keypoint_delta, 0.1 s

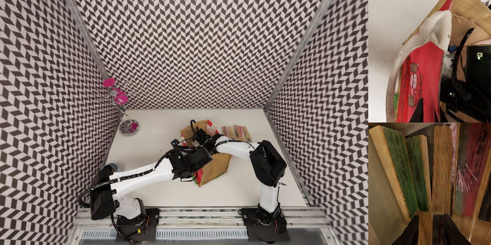R 58 830 395, -37 93 2, 89 35 30, 33. L 26 679 351, 10 71 69, 74 -52 42, 12. Camera 872, -1 77 64, 100 1 0

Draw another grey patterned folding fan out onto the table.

R501500501506503501498499498 L500500500491506495509494505
